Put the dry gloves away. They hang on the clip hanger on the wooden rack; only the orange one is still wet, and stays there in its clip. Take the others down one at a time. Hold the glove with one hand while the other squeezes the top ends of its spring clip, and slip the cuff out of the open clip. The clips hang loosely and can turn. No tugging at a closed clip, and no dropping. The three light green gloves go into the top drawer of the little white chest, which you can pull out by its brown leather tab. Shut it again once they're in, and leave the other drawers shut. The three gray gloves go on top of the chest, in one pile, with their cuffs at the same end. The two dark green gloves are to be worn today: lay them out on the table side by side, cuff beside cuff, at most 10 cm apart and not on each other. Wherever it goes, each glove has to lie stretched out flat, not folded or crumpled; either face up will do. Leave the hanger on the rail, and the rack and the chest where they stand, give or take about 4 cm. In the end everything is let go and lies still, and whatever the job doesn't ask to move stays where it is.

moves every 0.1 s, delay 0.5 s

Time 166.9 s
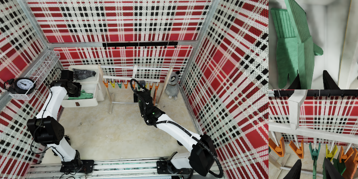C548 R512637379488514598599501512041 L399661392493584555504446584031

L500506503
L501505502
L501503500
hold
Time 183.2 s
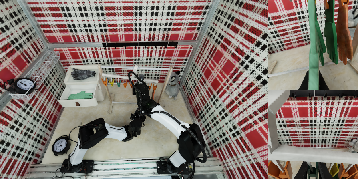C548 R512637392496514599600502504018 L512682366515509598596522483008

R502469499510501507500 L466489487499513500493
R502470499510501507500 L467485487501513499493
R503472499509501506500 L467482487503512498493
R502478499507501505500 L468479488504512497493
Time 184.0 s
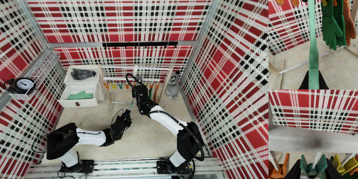C548 R512643392496521598600497504041 L490673357534514593590523464008

R500502487 L475480491507506496493
R497502486499497500500 L477479491508505496493
R496505484499496499500 L477482491508504497493
R495507482498496499500 L470481491508503496493
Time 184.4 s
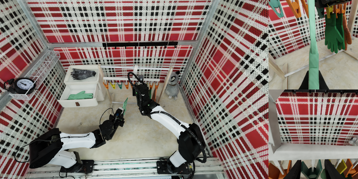C548 R512640391496516599600500504041 L482667355540508591589520459008

R494505485499496499500 L476483493507503497493
R494504486499496499500 L477483494506502497493
R495506484499496499500 L477487496505501499493
R495507482498495499500 L472486497505499499493
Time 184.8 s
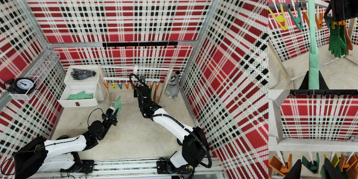C548 R514639387496516599600500504041 L472658353543498590589517458008

R495505485499496499500 L478491497503500500493
R495505491499497499500 L480492500501499499493
R494507496498498498500 L479493503498498499493
R494509499497498498500 L474487506497496497493
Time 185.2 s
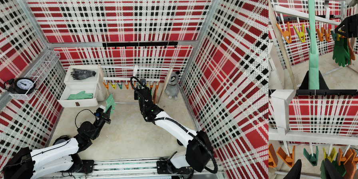C548 R514639383493515599600501507041 L463647352541485590591512461008

R494509499497498498500 L480485505498497497493
R495509499497498498500 L479482507496497495493
R495509499497498498500 L478486510492496495493
R496508499497498498500 L474486512490495494493
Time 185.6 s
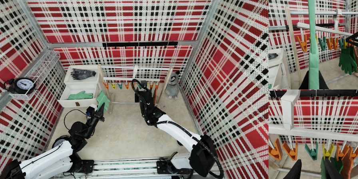C548 R514638379491514599600502509041 L453641352535479591594510466008

R497507500498499498500 L472486514487494491493
R497506500 L471490517483493490493
R497504501 L481500514484495492493
R498504501 L482505514482495491493
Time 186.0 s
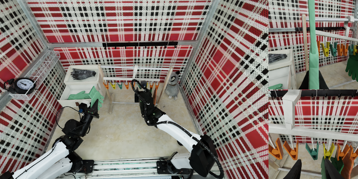C548 R514638379491514599600502509041 L444633355527479594596504473008

R499504501 L481514518479495490493
R500502501 L476514521476492487493
L476512520477492485493
L480515517477493483493
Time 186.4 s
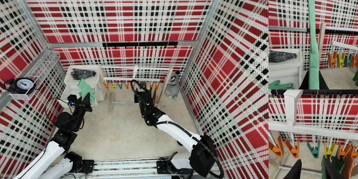C548 R513639378490515598599501510041 L433622358515483597598491484008

L480518517477492482493
L481521516478492482493
L482522516478491481493
L483524515479491480493
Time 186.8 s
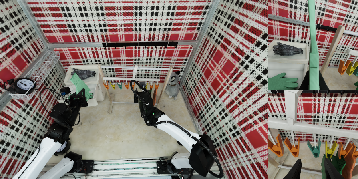C548 R513640379490516598599500510041 L425621363505499600597477495008

L483522513480491480493
L484521512482490479493
L485522512482490479493
L487524512482489479493
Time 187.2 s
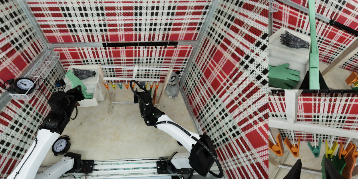C548 R513640379490516598599500510041 L418623370496519598591461511008

L487524512483488479493
L488524511484488478493
L487525510485487478493
L488525510485486478493
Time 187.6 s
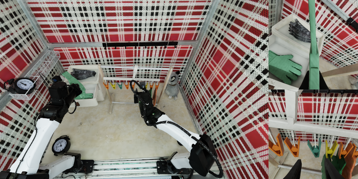C548 R513640379490516598599500510041 L412627375491537593579447529008

L489524510486486478493
L490524510486485478493
L489524509486485478493
L490524508487484478493
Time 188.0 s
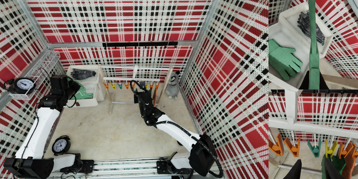C548 R513640379490516598599500510041 L408631380489551585562437546008

L491524507487484478493
L492525505488483479493
L492524505488482479493
L494533510487487484493
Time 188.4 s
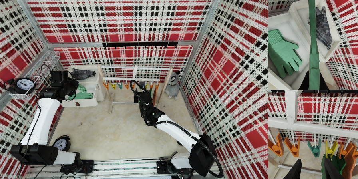C548 R513640379490516598599500510041 L404635384488563577540432561008

L496541514487492490493
L499538511489497494493
L499537510490499497493
L499532509492499498493
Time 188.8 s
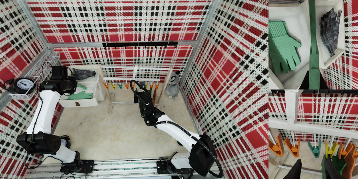C548 R513640379490516598599500510041 L401639387490571569515432572008

L499530509492500499493
L499531510492500499493
L499529509493500499493
L499524508494500499493
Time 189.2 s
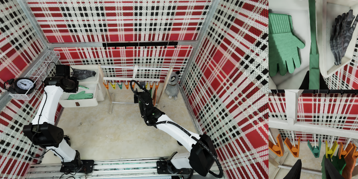C548 R513640379490516598599500510041 L400647392491578562505438578008

L499520507496500499493
L499517506496500499493
L499517506497501500493
L499518506496501500493
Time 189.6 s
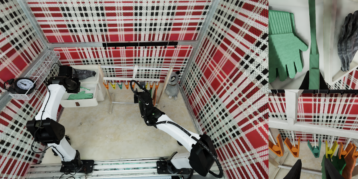C548 R513640379490516598599500510041 L400654394492581558504442582008

L499519506496501500493
L500521506495501499493
L500519504496501500493
L500516503496501500493
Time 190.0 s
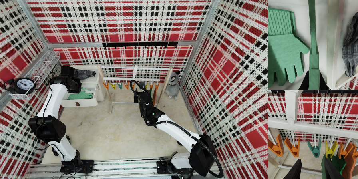C548 R513640379490516598599500510041 L400656395492582556504444583008

L500513502497501500493
L500513501496501500493
L500513501496501500493
L500513501496501500493
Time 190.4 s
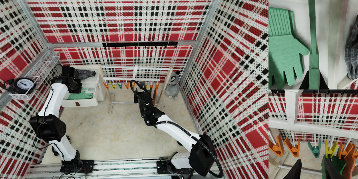C548 R513640379490516598599500510041 L400658396492583555504445583008

L500512501497501500493
L500508500
L500504499
L500504498
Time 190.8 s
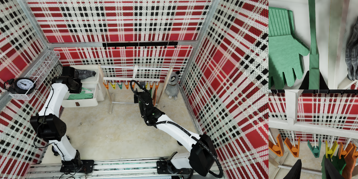C548 R513640379490516598599500510041 L400658397492583555504445583008

L499503499
L499502499
hold
hold
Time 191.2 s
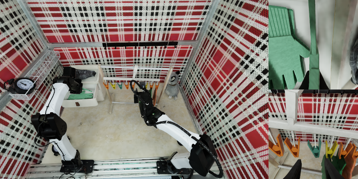C548 R513640379490516598599500510041 L400660397493584554504446584008

L499497503500499500525
L499495506500499500525
L499495506500499500519
L500495504
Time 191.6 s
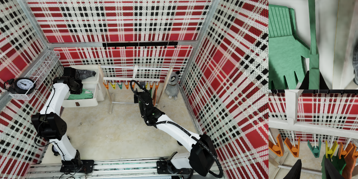C548 R513640379490516598599500510041 L400661397493585553505447585008

L500496500
L500496499
L500497499
L500497499
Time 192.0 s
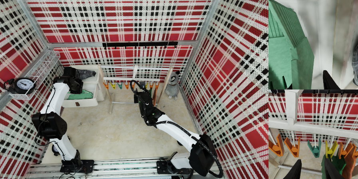C548 R513640379490516598599500510041 L400661399493584553505447585032

L500498499
hold
hold
hold
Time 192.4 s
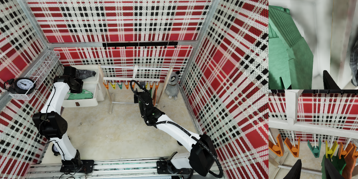C548 R513640379490516598599500510041 L400661399493584553505447585032

hold
hold
hold
R486504494500496494460 L500490495503500500500
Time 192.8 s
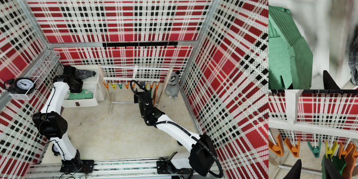C548 R513640379490516598599500510041 L400660398493585553504447585032

R473509488501492489460 L500480489505500500500
R473509487501492488480 L500479488505500501500
R470511486502491485500 L501468481508500501500
R470509487504491484500 L501462476509500501500
R475506489504493487500 L501467478508500501500
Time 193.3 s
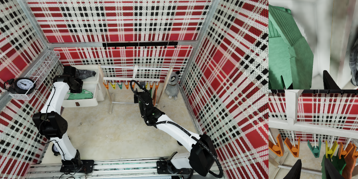C548 R512640379489516598599499511020 L400660398493585553504447585032

R472508488505493485500 L503465477509500501500
R470508488505493484500 L506465475509501501500
R475506490505494486500 L506472478508501500500
R474507490505494486500 L513467482510503500500
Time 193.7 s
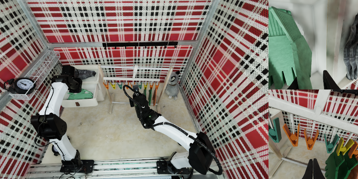C548 R502644374480518596596486522000 L400655396492582557504443582032

R474506491507494486500 L521466485511505500500
R474505491507494487500 L523469489510506500500
R473505491507494487500 L524475504510505498500
R475504491507494488500 L524480519511503496500
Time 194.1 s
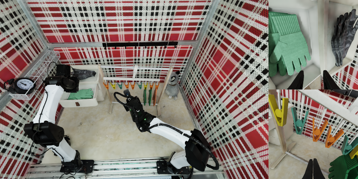C548 R491649370473519594590470532000 L400644390491576564504436577032

R473503491508494488500 L527482532512502495500
R480499494506496492500 L521487530510502495500
R480498494507496492500 L515497534508500496468
R478496494508496492500 L511502536507499496468
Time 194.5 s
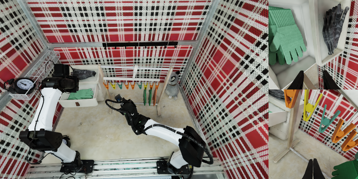C548 R483653367468519593582457538000 L406637387495572569508431572032

R472497493509495491500 L513503542508498496487
R477495495507496493500 L511501535507499497500
R473493495509495492500 L509505533505499497500
R469492494511494491500 L505508533504498498500
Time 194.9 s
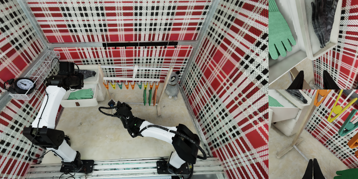C548 R476658364463520591573445541000 L414636395499568574506427568013

R468492493511494492500 L504507531504498498500
R464497492512494490500 L504513527502499499500
R463498493513494489500 L503515523501500499500
R467493496512495492500 L502508518
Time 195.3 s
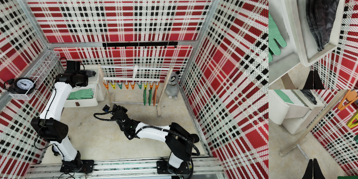C548 R469662362460520589562435543000 L416641406500567574503426567000

R466495496513495491500 L502507515502500500500
R464495496515495491500 L502509512501500500500
R468493497513495493500 L502506510
R465496497515495492500 L502508508500501500500
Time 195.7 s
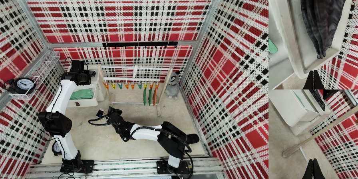C548 R458666359455518587549424542000 L416648414499569573501427569000

R462496499517495491500 L502509506499501500500
R466492500515496494500 L502507505
R465495500516496494500 L502504504
R467493502517497494500 L502500503
